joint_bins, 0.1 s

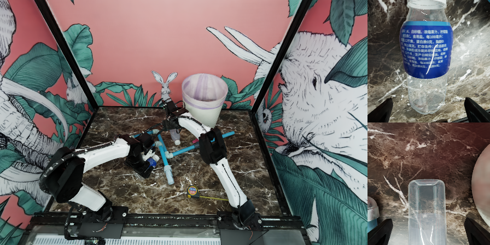R joints 36 146 132 -48 10 18, 502 30 61, 46 14 -88, 28 -96 0, 92. L joints -34 84 51 -57 0 -3, 192 174 70, -1 0 -100, -52 -86 0, 92. Camera -175 -42 882, 65 1 -76, 4 -100 2

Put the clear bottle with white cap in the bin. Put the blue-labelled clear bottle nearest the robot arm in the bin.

128 132 128 131 128 128 255 128 132 124 133 128 128 255
